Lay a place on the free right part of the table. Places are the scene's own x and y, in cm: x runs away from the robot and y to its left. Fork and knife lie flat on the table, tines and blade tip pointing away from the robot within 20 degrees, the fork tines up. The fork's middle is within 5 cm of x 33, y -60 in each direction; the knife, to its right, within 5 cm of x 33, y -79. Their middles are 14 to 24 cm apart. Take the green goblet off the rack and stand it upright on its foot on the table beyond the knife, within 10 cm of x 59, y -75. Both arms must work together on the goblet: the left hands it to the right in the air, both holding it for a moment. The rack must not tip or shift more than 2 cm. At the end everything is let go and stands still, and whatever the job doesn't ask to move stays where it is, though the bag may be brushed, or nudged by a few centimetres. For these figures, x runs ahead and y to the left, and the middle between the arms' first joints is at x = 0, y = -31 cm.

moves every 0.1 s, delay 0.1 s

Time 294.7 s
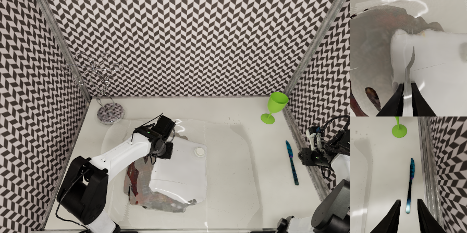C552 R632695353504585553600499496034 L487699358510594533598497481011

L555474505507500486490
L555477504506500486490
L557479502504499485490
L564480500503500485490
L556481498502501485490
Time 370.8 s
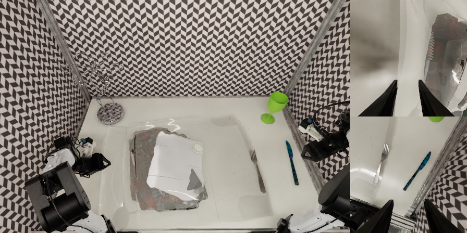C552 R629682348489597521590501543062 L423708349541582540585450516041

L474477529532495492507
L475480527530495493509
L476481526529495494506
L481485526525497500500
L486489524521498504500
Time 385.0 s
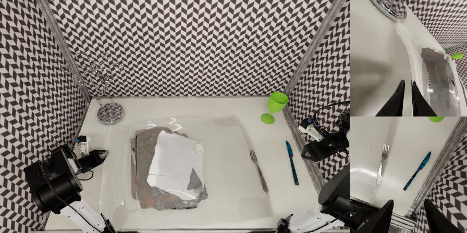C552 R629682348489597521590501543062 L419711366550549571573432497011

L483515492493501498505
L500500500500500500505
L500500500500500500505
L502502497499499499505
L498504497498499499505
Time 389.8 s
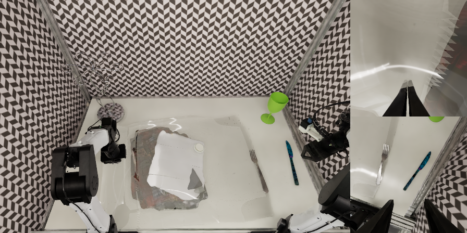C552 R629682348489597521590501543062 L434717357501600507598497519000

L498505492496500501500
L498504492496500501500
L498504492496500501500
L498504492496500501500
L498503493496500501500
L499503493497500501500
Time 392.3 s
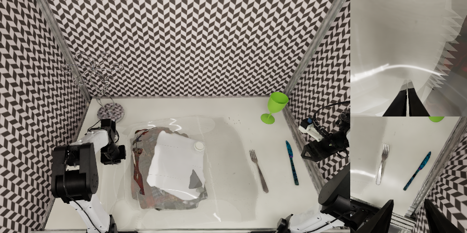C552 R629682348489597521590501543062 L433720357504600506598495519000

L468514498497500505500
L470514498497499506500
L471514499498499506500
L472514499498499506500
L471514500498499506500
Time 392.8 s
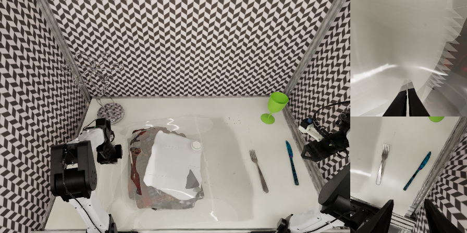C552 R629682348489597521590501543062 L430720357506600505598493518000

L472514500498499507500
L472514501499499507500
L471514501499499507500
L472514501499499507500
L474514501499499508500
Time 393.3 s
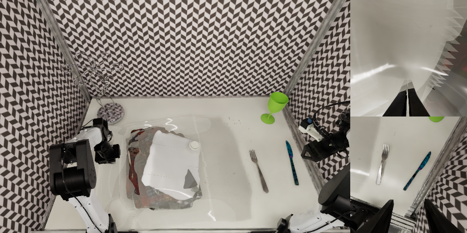C552 R629682348489597521590501543062 L428720357507600504598492519000

L476514501499499508500
L477514501499499508500
L477514501499499508500
L477514501500499508500
L477514501500499508500
L477514501500499508500
L477514501500499508500
L477514501500499508500
L477514501500499508500
L477514501500499508500
L477514501500499508500
L500500500500500500500
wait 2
L498501501
L499501501
L499501501
L498501501
L499501501
L499501501
L498500501502500503500
L497499501503500506500
L492498502503500507500
L488498502503500508500
L485499503502500506500
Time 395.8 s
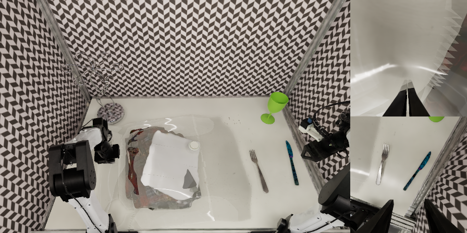C552 R629682348489597521590501543062 L427719357504600505598495518000

L481499504502500505500
L477499505502500505500
L473499506502500505500
L470499507502500505500
L469500508503500505500
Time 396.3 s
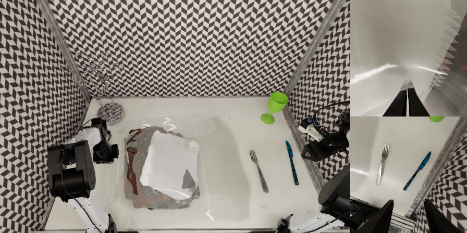C552 R629682348489597521590501543062 L425719357504600504598495518000

L470500509503500505500
L470500510503500505500
L469500512503501505500
L470500513504501505500
L473500513505501505500
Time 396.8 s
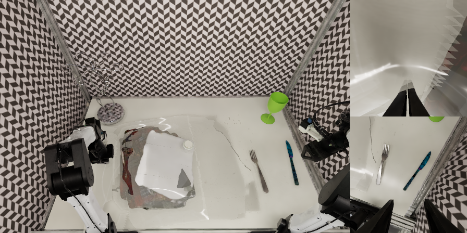C552 R629682348489597521590501543062 L420719357504600502598495518000

L474500513505500506500
L474500514505500506500
L472500514505500506500
L472500515506500506500
L472500515506500506500
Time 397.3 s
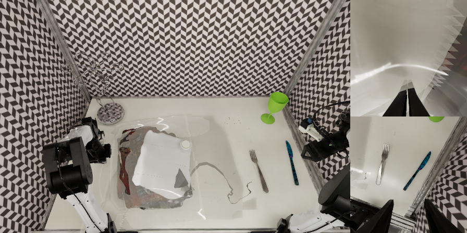C552 R629682348489597521590501543062 L417719357505600501598495518000

L475500515506500506500
L477500515506500506500
L478500514506500506500
L479499514506499506500
L479499514506499506500
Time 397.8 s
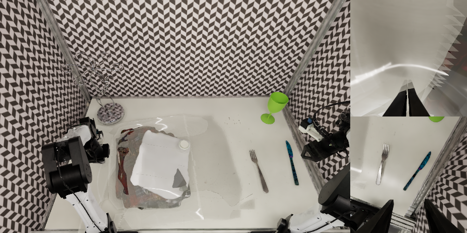C552 R629682348489597521590501543062 L416719357505600501598495517000

L479500514506499506500
L479500514506499506500
L479500514506499506500
L479500514506499506500
L479499514506499506500
L479500514506499506500
L479500514506499506500
L479500514506499506500
L500500500500500500500
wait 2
L498500501
L498500501
L499500501
L498500501
L499500501
L499500501
hold
R493505499500502500500 L499497501
R487509498501504500500 L499494501
R476517496502507500490 L499489501
R469519496504510499490 L499484501
R471516499505511498494 L499481501
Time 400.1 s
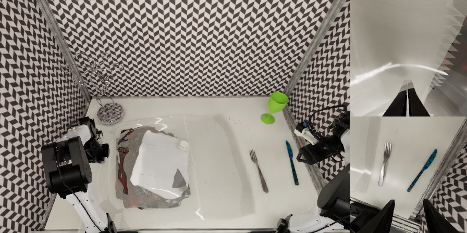C552 R624687346488597520592504540055 L416718357505600501598495517000

R474516502506513498493 L499477501
R475518503506514497493 L499472502
R476519502505514498500 L499470505504500500500
R475519502505515498492 L498461510509500501514
R475519504506516498493 L496453514513501502508
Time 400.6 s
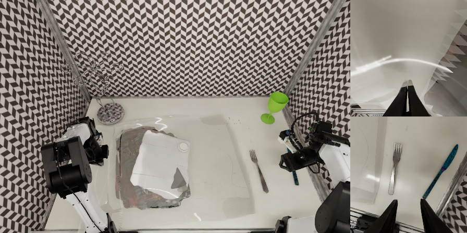C552 R609697343489597522595504530045 L416716353504600492598497517002

R476518504507515498500 L495450516516501502500
R477520504507515498495 L494442516518501503507
R479521506507515498495 L493438513520501504510
R485516507507513498500 L494445513518502503505
R491517509506510498500 L494444512519503503510
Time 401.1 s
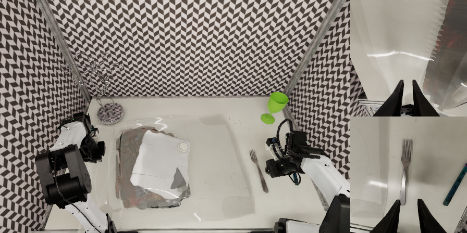C552 R597707341492597524598504518035 L415704352501600500598499518016

R497515511507508497500 L494446512518503503510
R498516510506506497500 L495448511518503503505
R497518508505504498500 L496451513517503503500
R498517508504503498500 L496457514516503502500
R498516507504502498500 L497463514515503502500
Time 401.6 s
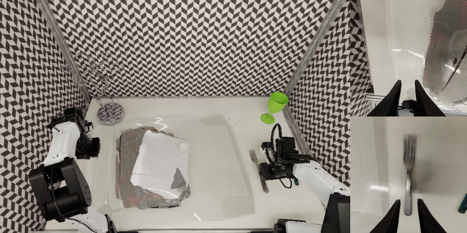C552 R594714341494596527599503512035 L413693351498600508599500517025

R499512508504502498500 L497466513514502501500
R500510508504501498500 L498468514514502501500
R501509507504501498500 L498470516514502501500
R501510506503501498500 L498472516514502502500
R501509505503501498500 L498472516514502502500
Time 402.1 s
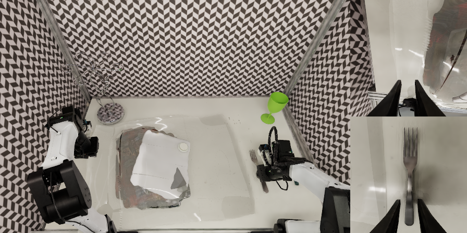C552 R593719342494596528599503511035 L413691350498600508599501516025

R501508505502501498500 L498472517514502502500
R501507505503501498500 L498473517514502501500
R501505504502501498500 L499476515512502501500
R501504503 L499485511509501500500
R501502503 L500495507505501500500
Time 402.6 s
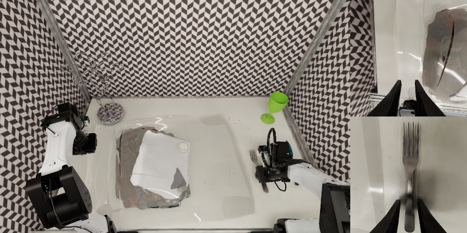C552 R593721342494596528599503511035 L413685352497598517599500515025

R501502503 L499501504
R501502503 L499502502
R502502503 L500502501
R502501502 L500502499
L500502499
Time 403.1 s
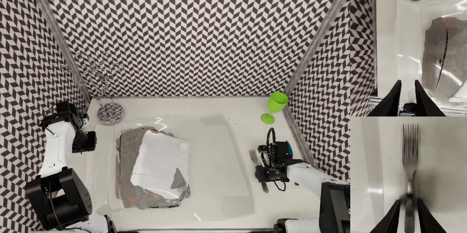C552 R593722343495596529599502511035 L413683354497598521599500514025

L500503498
L500503498
L501503498
L501502498
L500502499
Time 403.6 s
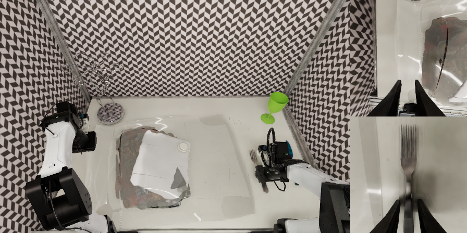C552 R593722343497595530599500510035 L413684354497598521599500514025

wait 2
R499500499500500500492
R499500500500500500492
R500500500500500500484
R501500500501500500484
R501500500501500500486
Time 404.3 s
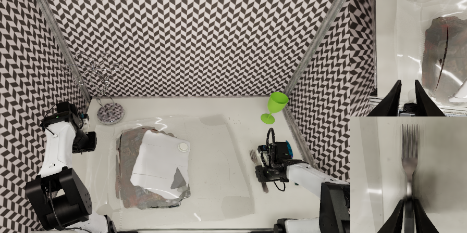C552 R593722343496595530599501510019 L413684354497598521599500514025

R501500500500500500490
R500500500500500500490
R500500500500500500494
R500500500500500500494
R500500500500500500494
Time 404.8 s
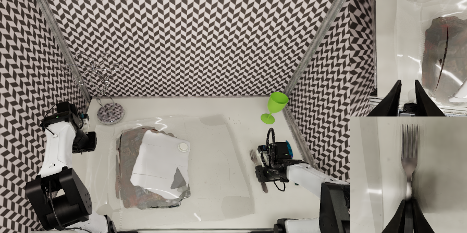C552 R593722343496595530599501510015 L413684354497598521599500514025

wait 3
R500498501
R500495503
R499493509500501500490
R498491516500503500490
R498491516500503500490
R497492519501504500490
R497495517501504500490
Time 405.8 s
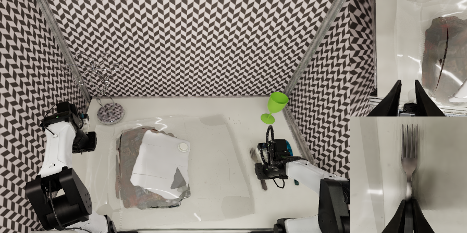C552 R593721346497595530600501509015 L413684354497598521599500514025

R497496517500504500490
R498496518501504500490
R499494516502504500490
R499496515502503500490
R498498515502502500490
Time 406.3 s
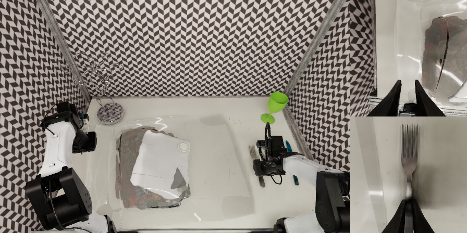C552 R592721349498596528600501505015 L413684354497598521599500514025

R498499516
R498500513
R499501510
R499500508
R499500507
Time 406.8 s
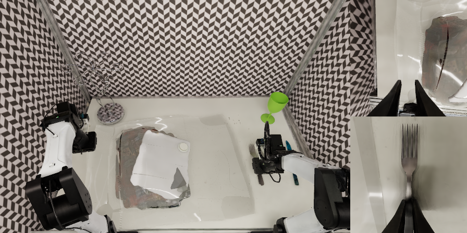C552 R592722351498595530600501504015 L413684354497598521599500514025

R499500507
R499500506
R499500507
R499500505
R500500503
hold
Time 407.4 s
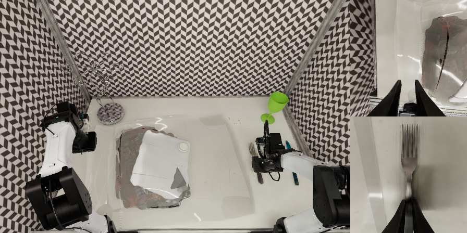C552 R592722353498595530600501503015 L413684354497598521599500514025

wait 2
R500500500500500500514
hold
R500499500500500500515
R499499498499500500505
R499493498499500501505
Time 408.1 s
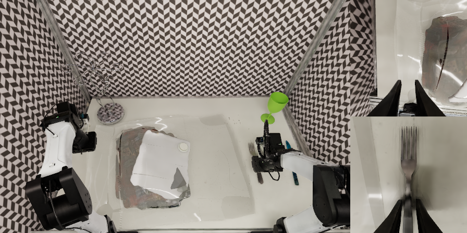C552 R592722353499595531600500503030 L413684354497598521599500514025

R499488498
R500473498
R501459499
R506445496503500500507
R511439491503500500507
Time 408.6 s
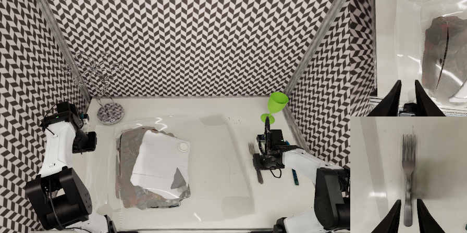C552 R592715354499595530600500503035 L413684354497598521599500514025

R519440482501500500508
R524441477500500500505
R524442474500499501507
R521442473500498502505
R514453476499497502505
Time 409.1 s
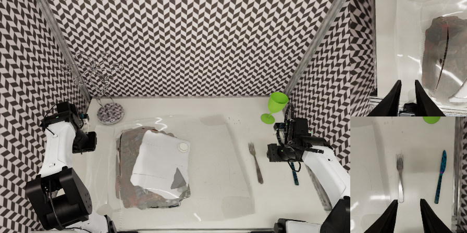C552 R601691352502593537600498498047 L413684354497598521599500514025

R508465479498496502500
R500482482497495502500
R497491485498496502500
R496494490499497502500
R497493493501498502500
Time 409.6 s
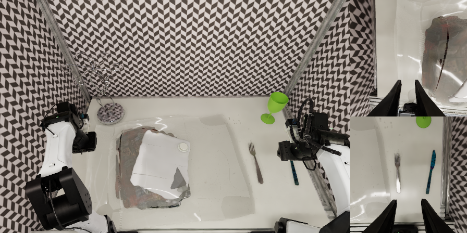C552 R605681347501594535600499500050 L413684354497598521599500514025

R497492495502498502500
R498492496502498502500
R498493497
R499495499
R499497500
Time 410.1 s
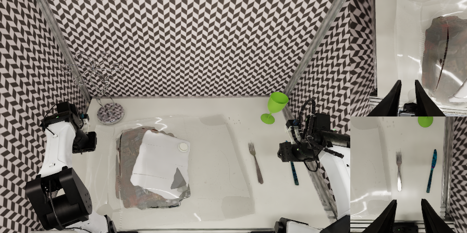C552 R604680346499593536600500501050 L413684354497598521599500514025

hold
hold
hold
hold
hold
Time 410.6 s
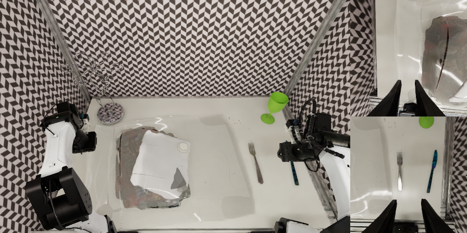C552 R604679346498593536600501502050 L413684354497598521599500514025

hold
hold
hold
hold
hold
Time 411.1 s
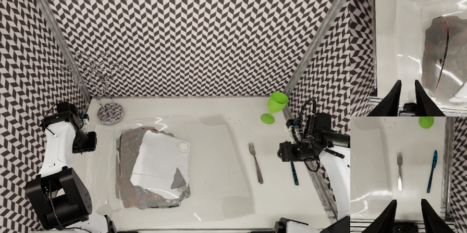C552 R604679346498593536600501502050 L413684354497598521599500514025

hold
hold
hold
hold
hold
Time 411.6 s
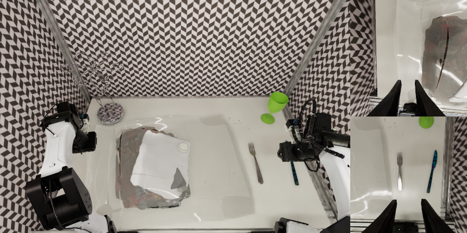C552 R604679346498593536600501502050 L413684354497598521599500514025

done
